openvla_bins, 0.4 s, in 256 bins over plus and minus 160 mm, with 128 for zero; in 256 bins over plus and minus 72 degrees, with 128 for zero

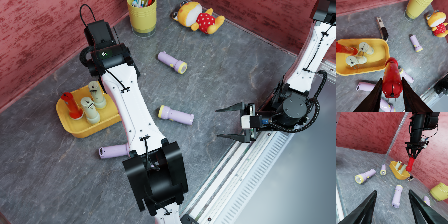R 149 32 787, -100 4 7, -4 -100 3, 61. L -128 -96 793, -2 -1 100, 89 -46 1, 35. Camera 862, 0 -51 -86

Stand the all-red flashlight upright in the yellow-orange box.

127 128 128 128 128 128 176 117 120 150 121 126 133 0
